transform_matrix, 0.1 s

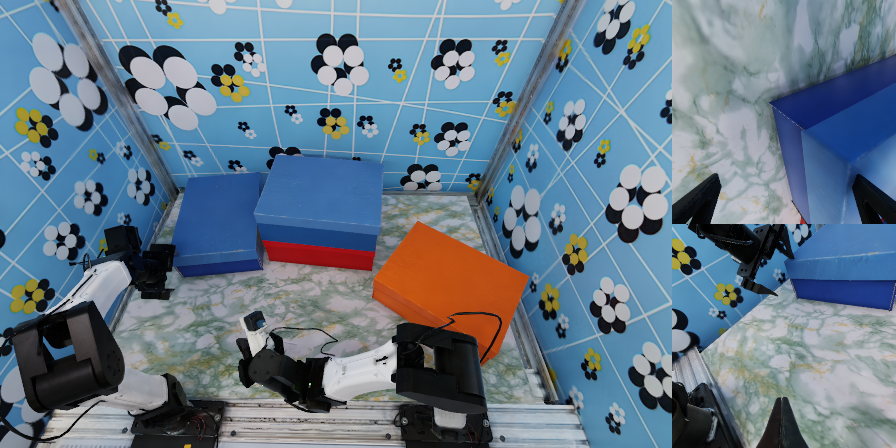R 128 158 142, 54 76 -35, 68 -64 -36, 0. L 335 404 106, 51 -2 -86, 86 -3 51, 94. Camera -120 -68 873, 64 2 -77, 2 -100 -1
right matrix: 0.496 0.678 0.543 0.128 0.044 -0.643 0.764 0.158 0.867 -0.355 -0.349 0.142; gripper: 0.000
left matrix: 0.034 0.858 0.512 0.335 0.999 -0.026 -0.022 0.404 -0.005 0.513 -0.859 0.106; gripper: 0.094

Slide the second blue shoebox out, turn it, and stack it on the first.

right matrix: 0.495 0.679 0.542 0.128 0.045 -0.643 0.764 0.158 0.868 -0.354 -0.349 0.142
left matrix: 0.023 0.927 0.375 0.285 0.999 -0.003 -0.055 0.401 -0.050 0.376 -0.925 0.081
